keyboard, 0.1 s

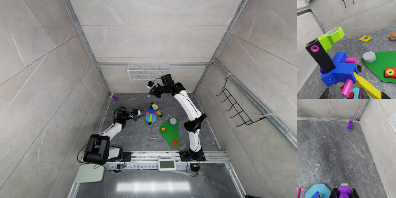R 19 544 531, -75 57 32, 20 -26 94, 19. L -45 678 413, 95 10 30, 23 42 -88, 35. Camera 910, 0 76 65, 100 0 0

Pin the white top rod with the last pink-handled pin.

R> r2 s2 k1 e2 x19 L> d3 f7 s11 k2 j2 x1
